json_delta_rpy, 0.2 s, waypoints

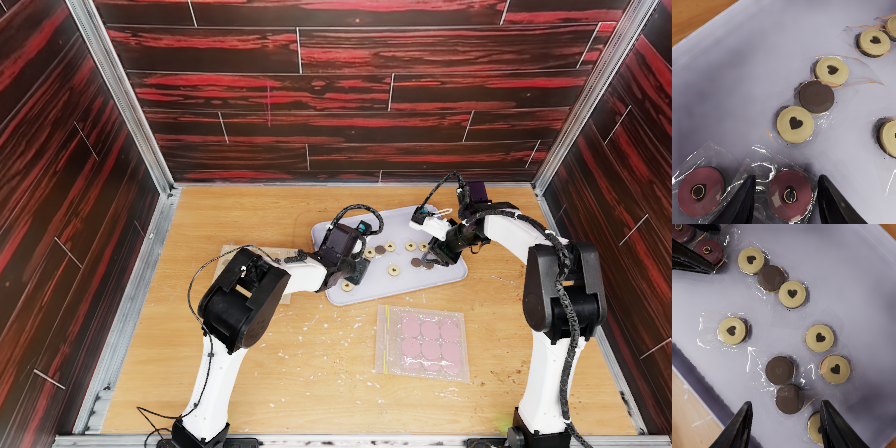R 449 -187 68, 24 44 -87, 87 -50 -1, 46. L 450 -6 20, 57 -40 -72, -57 -82 0, 42. Camera -126 52 899, 63 0 -78, 0 -100 0

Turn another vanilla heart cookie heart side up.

{"right": {"position": {"x": -6.3, "y": 2.4, "z": -9.2}, "rotation": {"roll": -0.8, "pitch": 1.1, "yaw": 0.7}, "grip": 0.52}, "left": {"position": {"x": 1.3, "y": 2.0, "z": 8.4}, "rotation": {"roll": -0.1, "pitch": 0.0, "yaw": 0.6}}}
